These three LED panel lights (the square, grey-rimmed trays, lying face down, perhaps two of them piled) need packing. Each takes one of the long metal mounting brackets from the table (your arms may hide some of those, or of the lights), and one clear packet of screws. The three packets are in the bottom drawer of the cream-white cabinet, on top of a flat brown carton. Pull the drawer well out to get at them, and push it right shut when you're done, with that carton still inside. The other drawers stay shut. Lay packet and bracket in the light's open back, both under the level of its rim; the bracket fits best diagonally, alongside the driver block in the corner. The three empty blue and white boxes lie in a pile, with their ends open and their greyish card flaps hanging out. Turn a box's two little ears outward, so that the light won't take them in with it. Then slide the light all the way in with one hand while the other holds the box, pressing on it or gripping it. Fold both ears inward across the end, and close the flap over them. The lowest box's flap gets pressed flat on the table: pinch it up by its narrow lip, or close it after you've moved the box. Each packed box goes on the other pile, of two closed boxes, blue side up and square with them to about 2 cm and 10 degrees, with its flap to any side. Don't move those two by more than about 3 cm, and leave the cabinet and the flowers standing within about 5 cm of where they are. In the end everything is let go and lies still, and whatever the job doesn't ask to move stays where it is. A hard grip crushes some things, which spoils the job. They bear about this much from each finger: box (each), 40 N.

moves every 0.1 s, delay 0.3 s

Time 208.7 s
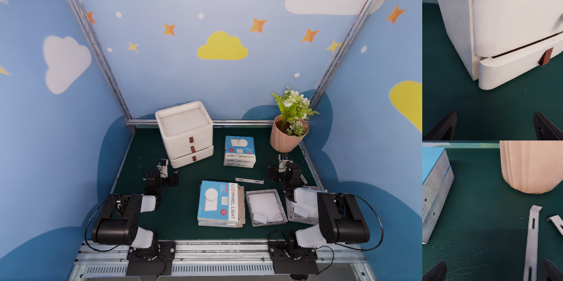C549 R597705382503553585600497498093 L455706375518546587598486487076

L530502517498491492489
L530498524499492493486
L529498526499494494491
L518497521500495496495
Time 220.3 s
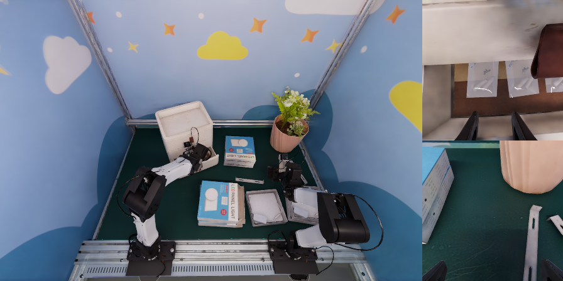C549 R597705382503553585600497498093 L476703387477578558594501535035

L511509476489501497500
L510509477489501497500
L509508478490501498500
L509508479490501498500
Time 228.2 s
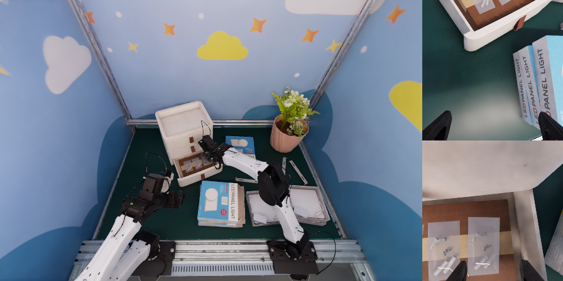C549 R501701395481583553594500533053 L466688334532581550595474481091

R499502499
hold
hold
hold
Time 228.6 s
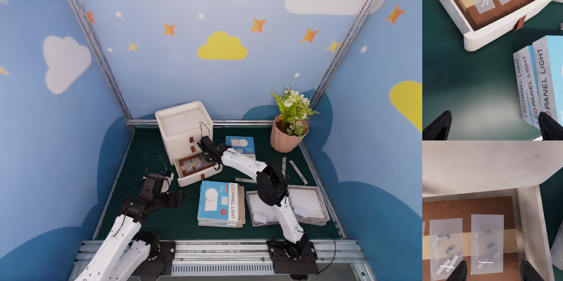C549 R501703394482584552594500534053 L466688334532581550595474481091

R498504504
R495508506
R496509506
R497510505
R497508505
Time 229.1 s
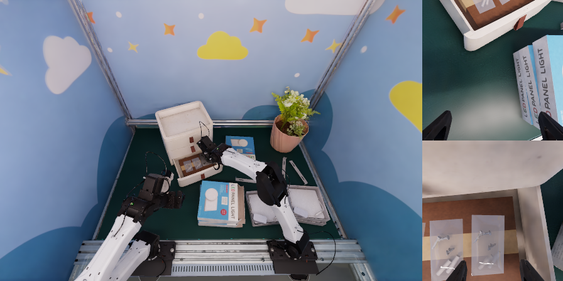C549 R500703395482583552594500534053 L466688333532581549595474481091

R496506507502501501500
R496504507
R497504506
R497504506
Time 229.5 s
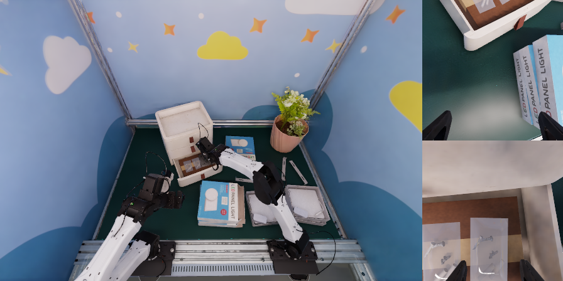C549 R499707395483584551594499533053 L466688333532581549595474481091

R497505505
R498505504
R499506503
R501506502
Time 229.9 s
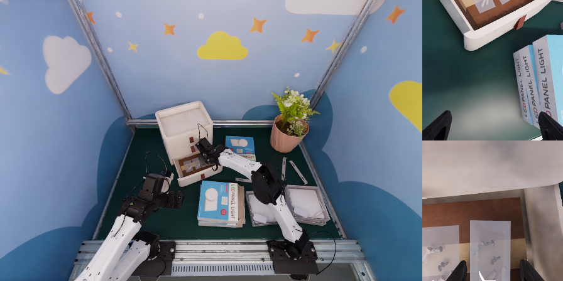C549 R498708396482584551594500533053 L466688333532581549595474481091

R501506501
R502506501
R502506501
R502506500
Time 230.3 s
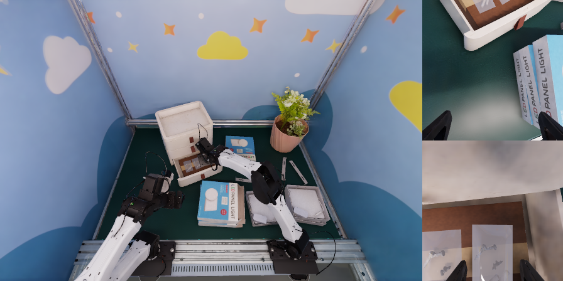C549 R498708397481583552594500533053 L466688333532581549595474481091

R502504500
R502502501
hold
hold
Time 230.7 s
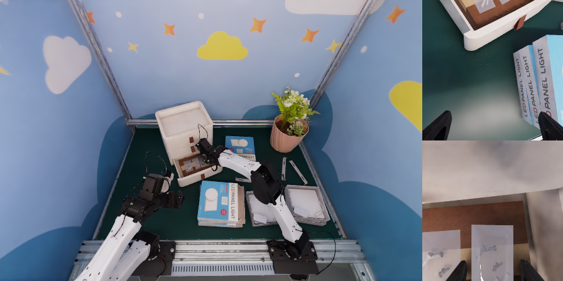C549 R498710397481583552594500533053 L466688333532581549595474481091

hold
hold
hold
R500501500499500499460
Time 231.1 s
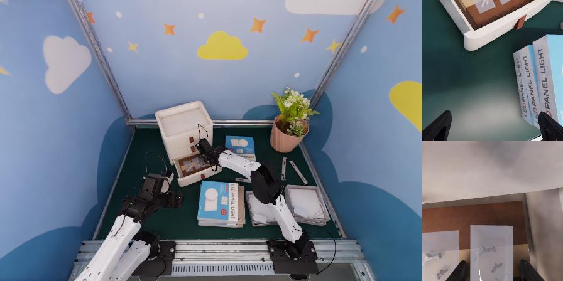C549 R498710397482583553594500533053 L466688333532581549595474481091

R500500500499500499460
R500500500499500499474
R500500499499500499474
R501500499499500500474
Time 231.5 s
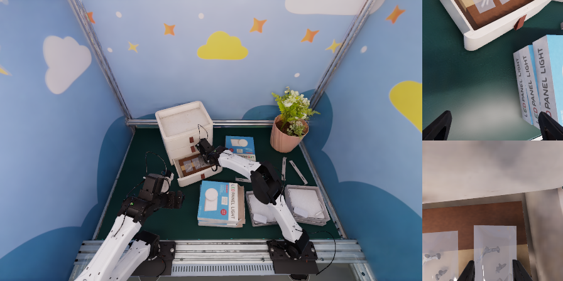C549 R498710397482583553595500533038 L466688333532581549595474481091

R503487496499500499490
R506474494498500497490
R505460493499500498490
R503448494502500500490
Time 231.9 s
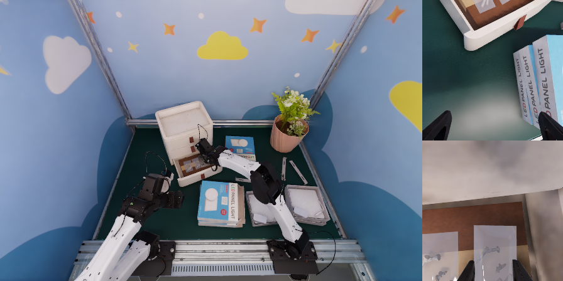C549 R498710397482583553595499533038 L466688333532581549595474481091

R502444493503500502490
R502438491504500503490
R509435487506500505490
R517434482506500505490
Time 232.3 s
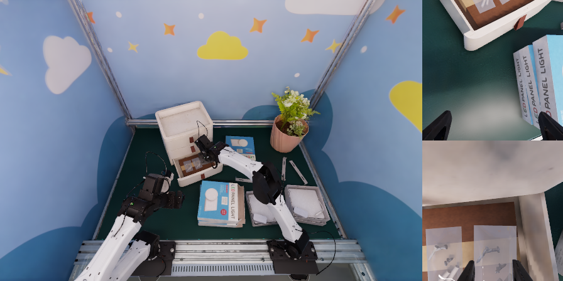C549 R499703396485585551595497532038 L466688333532581549595474481091

R527443477506501505490
R532455475505501505490
R535469475504501504490
R535473477504501504490
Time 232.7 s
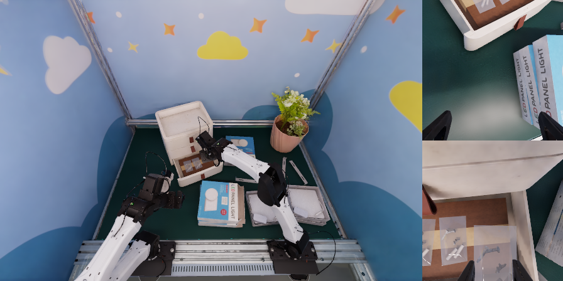C549 R505689390485584552594497533038 L466688333532581549595474481091

R521474488505500505490
R523472490506501506490
R526472488506501506490
R535474481505501505490
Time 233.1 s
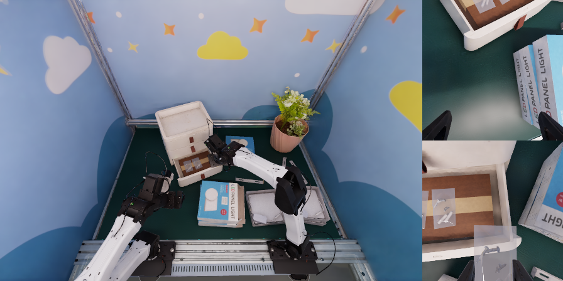C549 R514687381487586550595496532038 L466688333532581549595474481091

R536471480506500506490
R536471482506500506490
R536475482505499506490
R536479482505499505490
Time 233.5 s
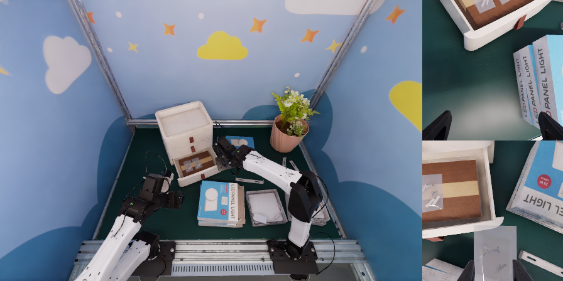C549 R524685375487585551595496530038 L466688333532581549595474481091

R536483481504498505490
R536484482504498505490
R536485483504498505490
R537486484504497504490
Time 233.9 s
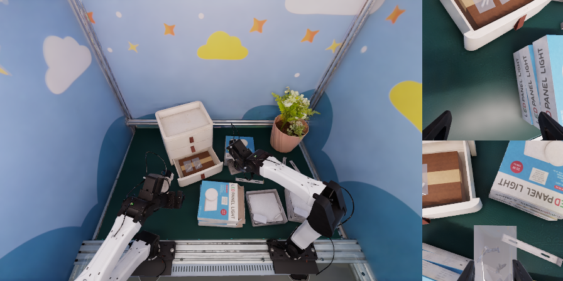C549 R538682369488584552596497528037 L466688333532581549595474481091

R537488483503496504490
R537489483503496503490
R537492481502495503490
R536493479502495503490
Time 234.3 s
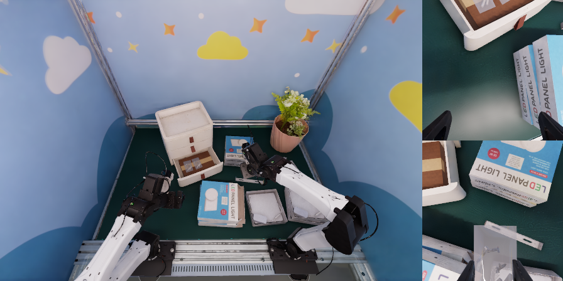C549 R553680364487584554596498526037 L466688333532581549595474481091

R536495478501494502490
R534495477501493502490
R534496477501493502490
R533497477501492502490
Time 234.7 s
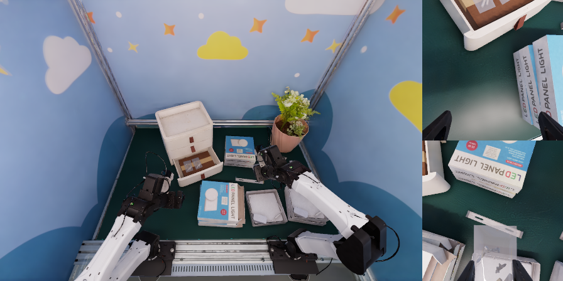C549 R565678360487583554597498525037 L466688333532581549595474481091

R532498477501491502490
R531498477502491502490
R530499477502490502490
R529501479503490502490
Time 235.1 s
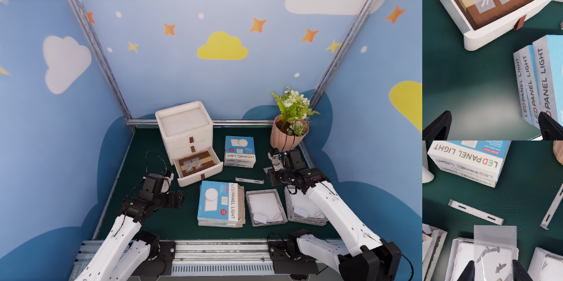C549 R581678354488583554597498524037 L466688333532581549595474481091

R528503481503489501490
R527508483503490501490
R526510485503490501490
R513506490504490501490
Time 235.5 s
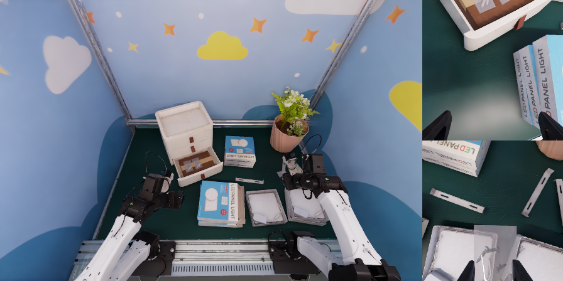C549 R594678350488584554597499523037 L466688333532581549595474481091

R512508493504490501490
R515512494504491502490
R514511495504494502490
R516513496504495502490
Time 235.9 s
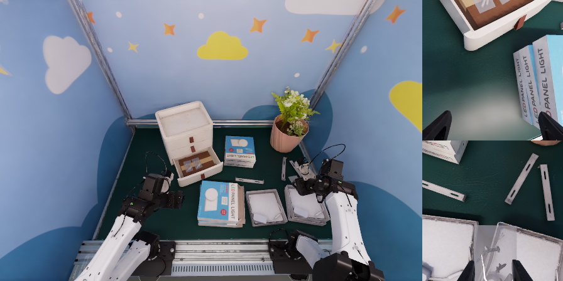C549 R604681346488584553597498525037 L466688333532581549595474481091

R517513500505494501490
R514511501506495501490
R516513502506496501490
R519514503507496501490
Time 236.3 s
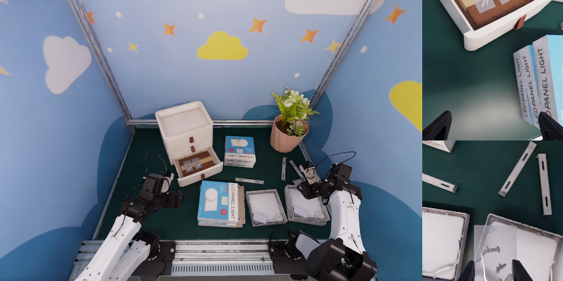C549 R613687344487585550597500524037 L466688333532581549595474481091

R514510504507497501490
R515511504507497501490
R512508505507496500490
R515509504507497501490
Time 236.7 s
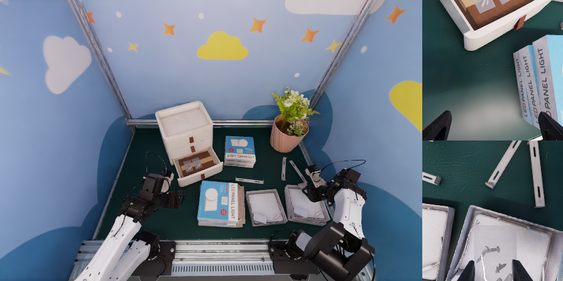C549 R622694343487586549598502521037 L466688333532581549595474481091

R508505504507497501490
R505503504507496500490
R504502504507496500490
R504503503506497501490
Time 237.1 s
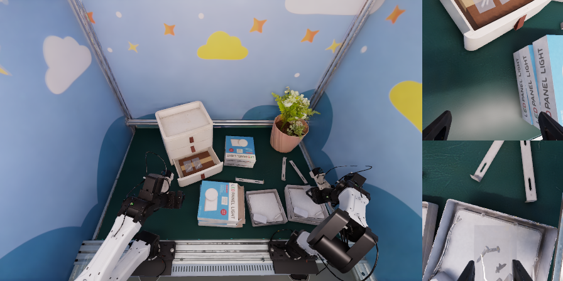C549 R627698343487586549598503521037 L466688333532581549595474481091

R504503503506497501490
R502501504507497501490
R502500504507497501490
R501499504506497501490
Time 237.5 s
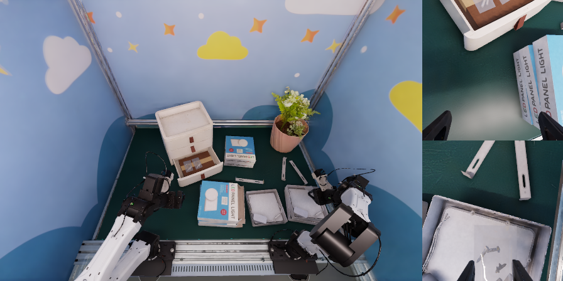C549 R630701343487586549598502522037 L466688333532581549595474481091

R501500503506497501490
R499498504506497501490
R498495504507498500490
R496493505507498500490
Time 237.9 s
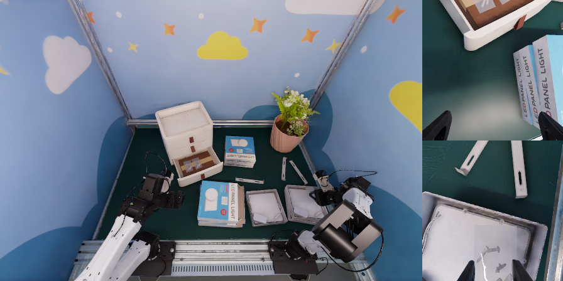C549 R633703343486586549597503522037 L466688333532581549595474481092

R495493504506498501490
R495493503506498501490
R494493503506498501490
R495494503505498501490
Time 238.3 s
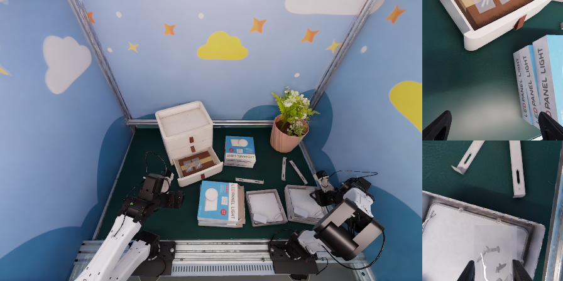C549 R633703343487586550597502522037 L466688333532581549595474481092

R496495502504499500490
R498497501
hold
hold
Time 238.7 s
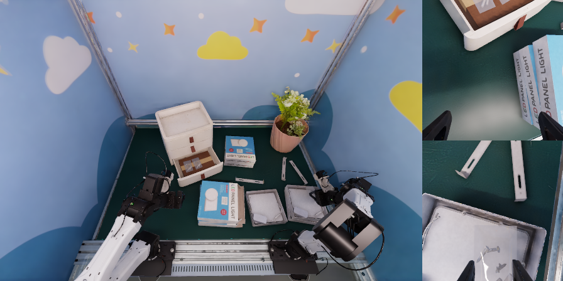C549 R632702344485583553597502524037 L466688333532581549595474481092

hold
hold
R503507500
R505514499
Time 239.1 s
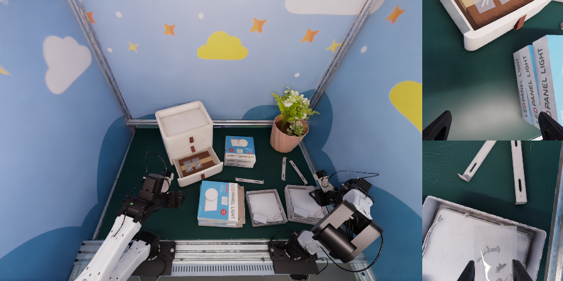C549 R632702344485583554597501524037 L466688333532581549595474481092

R505514499
R504516500
R503514501
R502514501
R501512500
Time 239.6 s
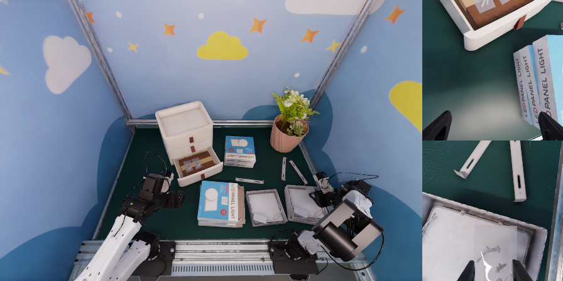C549 R633705343486583554597501524037 L466688333532581549595474481092

R501511501
R501511501
R501512500
R501513500
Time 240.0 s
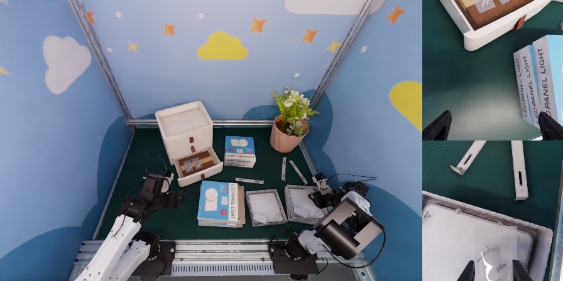C549 R633708343486583555597501524037 L466688333532581549595474481092

R501510500
R501507501
R501505501
R500504500
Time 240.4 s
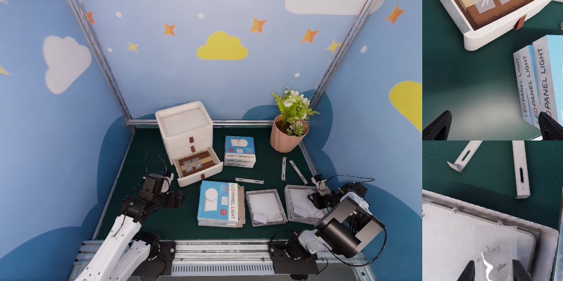C549 R633710343486583555597501524037 L466688333532581549595474481092

R499505499
R499505499
R499504499
R499502500
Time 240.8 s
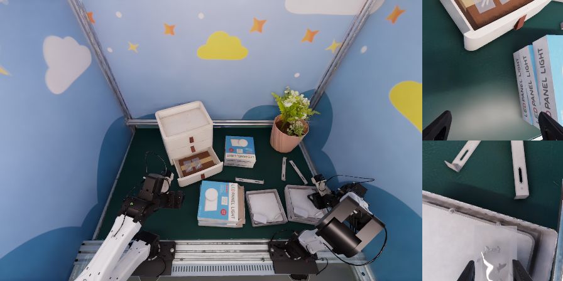C549 R633710344487582555597500524037 L466688333532581549595474481092

hold
hold
hold
R500500500500500501514
